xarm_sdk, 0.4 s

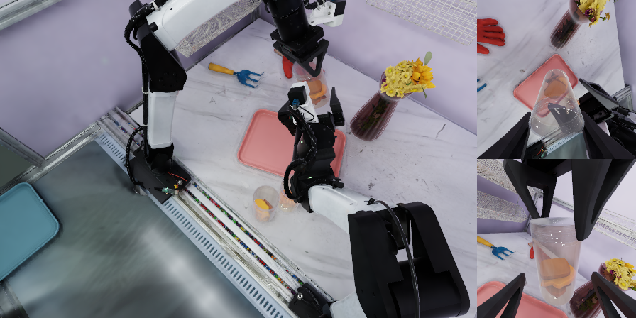R 340 50 228, 85 52 6, 44 -78 45, 94. L 349 93 293, 23 -37 -90, -32 -90 29, 66. Camera -89 -114 716, 33 33 -88, 68 -73 -2
right.set_servo_cartesian([339.9, 49.6, 227.7, 81.9, -62.7, 128.5])
right.set_gripper_position(850)
left.set_servo_cartesian([348.7, 93.4, 292.6, 162.2, -19.1, -13.6])
left.set_gripper_position(601)

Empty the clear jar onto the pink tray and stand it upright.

right.set_servo_cartesian([356.7, 57.2, 217.5, 87.6, -62.2, 123.3])
left.set_servo_cartesian([348.8, 93.6, 292.6, 162.2, -19.1, -13.6])
left.set_gripper_position(456)
